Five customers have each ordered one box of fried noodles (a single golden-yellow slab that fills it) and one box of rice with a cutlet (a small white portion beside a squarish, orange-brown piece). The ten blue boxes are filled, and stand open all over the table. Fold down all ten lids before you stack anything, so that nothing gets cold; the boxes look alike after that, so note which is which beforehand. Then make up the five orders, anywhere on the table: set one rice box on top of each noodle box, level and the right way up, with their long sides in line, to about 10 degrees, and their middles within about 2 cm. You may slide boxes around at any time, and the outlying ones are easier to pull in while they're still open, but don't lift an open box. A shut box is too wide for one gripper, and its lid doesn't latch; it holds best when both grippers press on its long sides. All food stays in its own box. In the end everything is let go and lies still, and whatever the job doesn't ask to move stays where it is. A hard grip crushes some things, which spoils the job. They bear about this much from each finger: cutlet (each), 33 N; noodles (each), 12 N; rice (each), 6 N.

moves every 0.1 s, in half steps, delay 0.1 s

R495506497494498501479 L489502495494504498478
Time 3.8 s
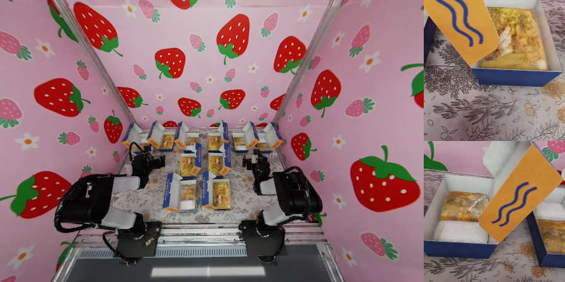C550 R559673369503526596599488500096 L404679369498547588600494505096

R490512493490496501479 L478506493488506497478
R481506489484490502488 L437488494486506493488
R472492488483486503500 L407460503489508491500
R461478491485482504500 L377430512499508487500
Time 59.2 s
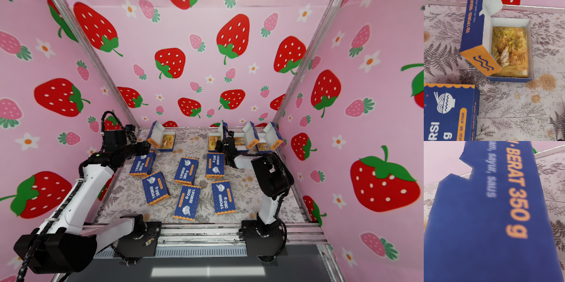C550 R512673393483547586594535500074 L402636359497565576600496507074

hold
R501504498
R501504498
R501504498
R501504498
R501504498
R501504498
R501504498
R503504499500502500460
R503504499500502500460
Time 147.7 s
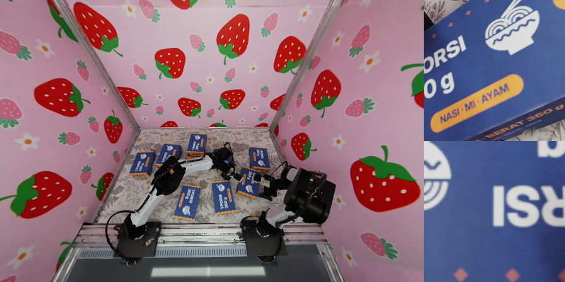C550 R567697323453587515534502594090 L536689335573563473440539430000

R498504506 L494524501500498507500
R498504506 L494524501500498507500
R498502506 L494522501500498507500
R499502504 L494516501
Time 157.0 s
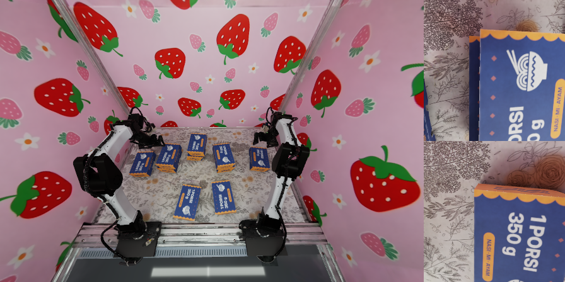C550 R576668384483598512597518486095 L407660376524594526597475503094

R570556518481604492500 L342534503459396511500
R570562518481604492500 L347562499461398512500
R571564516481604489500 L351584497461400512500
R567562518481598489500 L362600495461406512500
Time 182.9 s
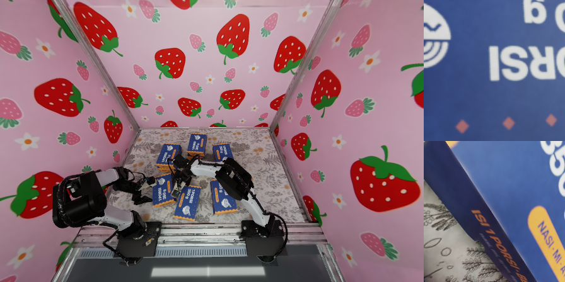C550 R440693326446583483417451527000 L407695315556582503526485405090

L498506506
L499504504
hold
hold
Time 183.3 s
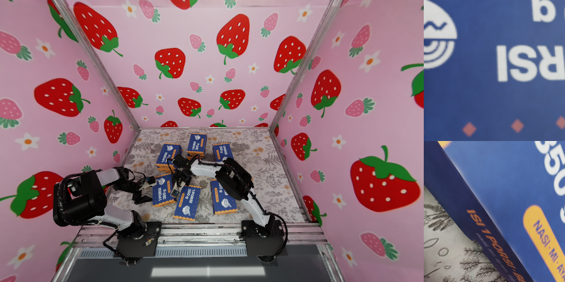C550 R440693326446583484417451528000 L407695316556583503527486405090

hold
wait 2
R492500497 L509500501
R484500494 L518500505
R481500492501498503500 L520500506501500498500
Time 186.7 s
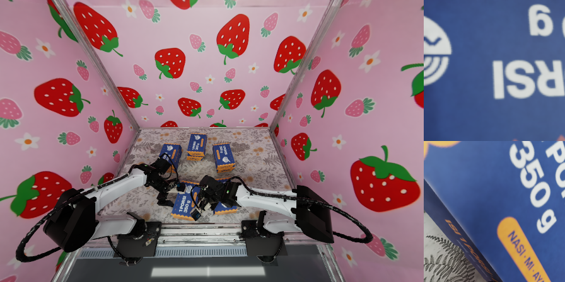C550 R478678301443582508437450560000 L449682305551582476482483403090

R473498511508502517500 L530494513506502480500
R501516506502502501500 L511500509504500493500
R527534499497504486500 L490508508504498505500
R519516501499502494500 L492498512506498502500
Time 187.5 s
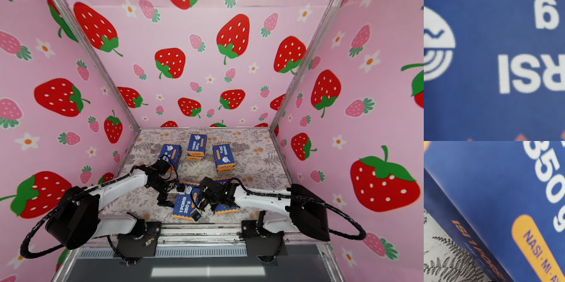C550 R479681301445583508437452561000 L448684305552582476483482403090

R532466495 L472440513508504498500
R528454497 L482410512509506497500
R523444498 L489394509508504498500
R513454502 L492422502506504499500
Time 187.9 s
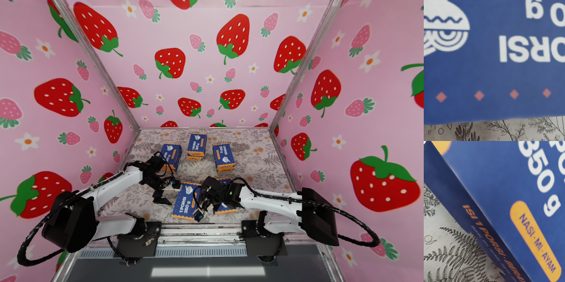C550 R482676300444582509437451561000 L444676307552582478484484403090

R512472501 L492454494
R516492498 L491482492
R513494499 L494486498
R509492501 L495488504506502499500
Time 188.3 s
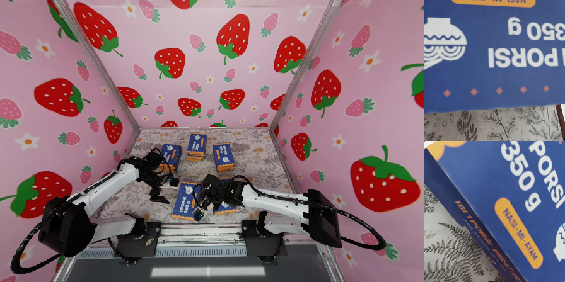C550 R482673300445583509437452561000 L444670306552582476483483403090

R508490503 L497488508507502500500
R506490502 L499488509508500498500
R503492499 L499488509507500500500
L498494506
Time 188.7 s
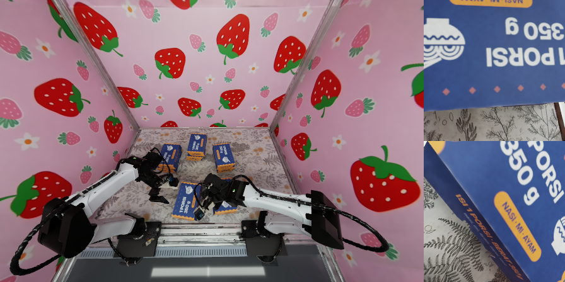C550 R483671301444582510438451561000 L443669306552582477482484403090

R501502496 L499498504
R499502497
hold
hold
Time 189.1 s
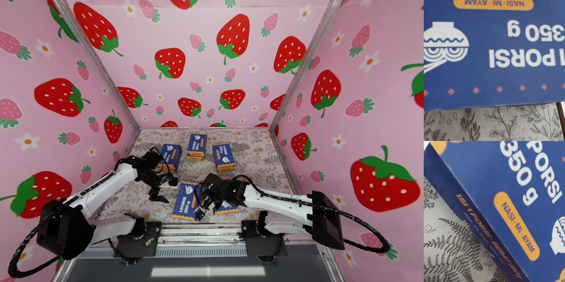C550 R483671300444582509437451560000 L443668307553582478482485403090

hold
hold
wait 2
R509494497496502495540 L493498507498494503505
R517484492494504491540 L488494514496486507505
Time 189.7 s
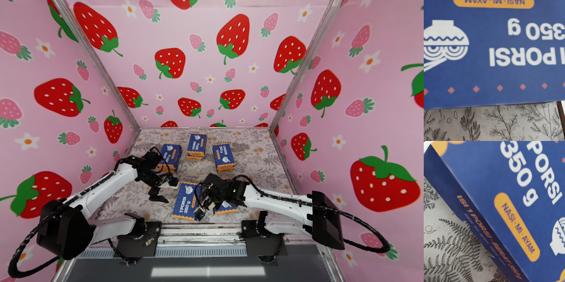C550 R484671300444582509437451561008 L443668307552583478482486403091

R519444493491508492540 L478484529495472511500
R515404496490512493540 L471476541493462514500
R525390502488526497540 L463470552491454518500
R542404506482538495529 L460466557489450519500
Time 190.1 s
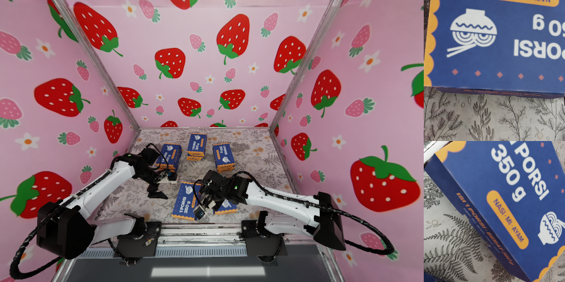C550 R484662300446584508438454563074 L440665312551585486496486401094

R573448510473556490513 L457468561488448518500
R589478518469568485505 L456468559488446518500
R582502521473564490500 L457470558489450517500
R568508524481558497500 L461470556491454513500
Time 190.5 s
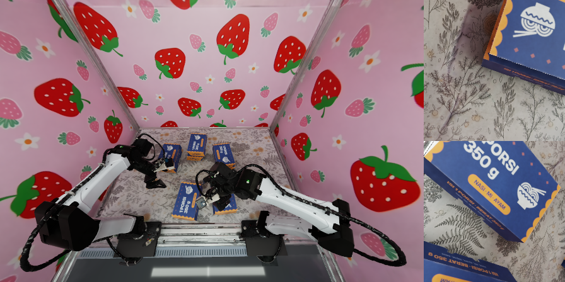C550 R492651302449585511455462581095 L434658323546589498522486403094

R545516515492540502500 L471480543493466510500
R533528508496526502500 L479488532494476506500
R518526505500516500500 L488498514495486504500
R506512509502512501500 L493504507493490503500
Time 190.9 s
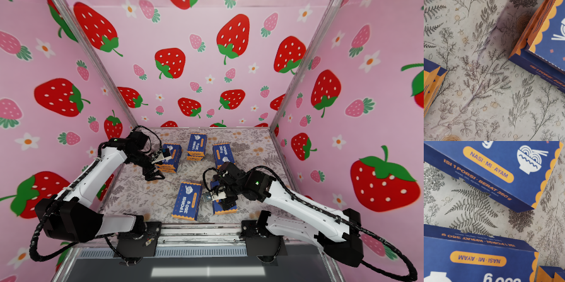C550 R500653303451586515470467590095 L430653331542590505538487408094

R499502512503508502500 L496506502496494502500
R498500513503506502500 L498504503
R499500512504506501500 L498504503
R501502510504506501500 L498504503
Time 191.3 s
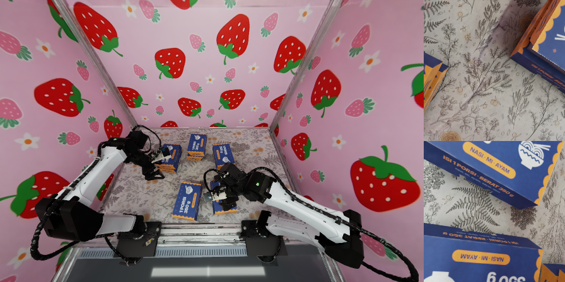C550 R500654303451586516472467590095 L430653331542591505540486410094

R500502507 L498504503
R499502504 L499504504
L499502504
hold
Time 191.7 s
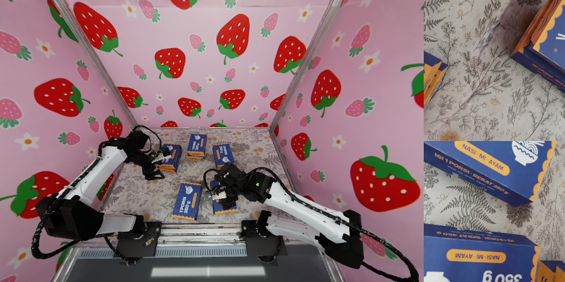C550 R500654304451585518474466591095 L430654331541591504541485410094

hold
hold
hold
hold
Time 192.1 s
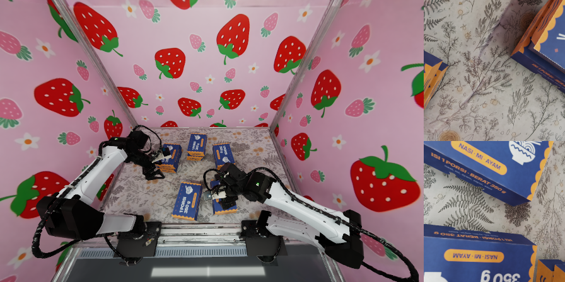C550 R500654305451585519475466591095 L430654331541591504541485410094

hold
hold
hold
hold
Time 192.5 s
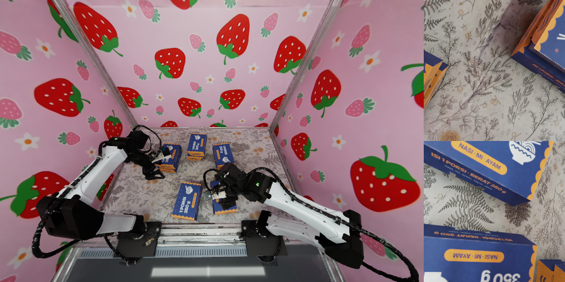C550 R500654305451585519475466591095 L430653331541591504541485410094

hold
hold
hold
hold
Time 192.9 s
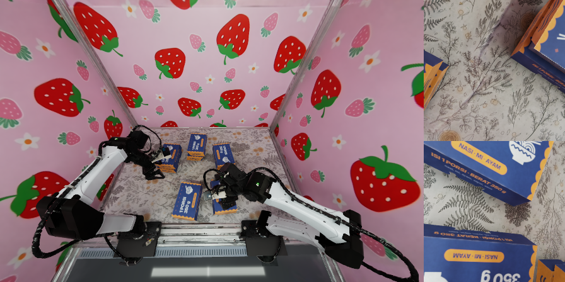C550 R500654305451585519475466591095 L430653331541591504541485410094

hold
hold
hold
hold
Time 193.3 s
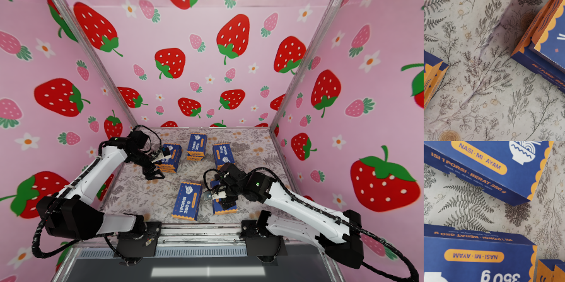C550 R500654305451585519475466591095 L430653331541591504541485410094

done
